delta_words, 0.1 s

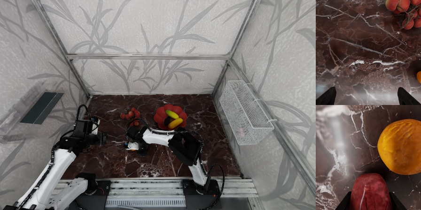R -94 857 327, -10 99 0, 7 1 100, 49. L -344 720 364, 0 83 56, 100 1 0, 84. Camera 888, 0 76 65, 100 -1 0

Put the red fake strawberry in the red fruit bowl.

R right 23 up 58 away 49 tipaway 3 ccw 1 tipleft 1 close 5 L right 0 open 1
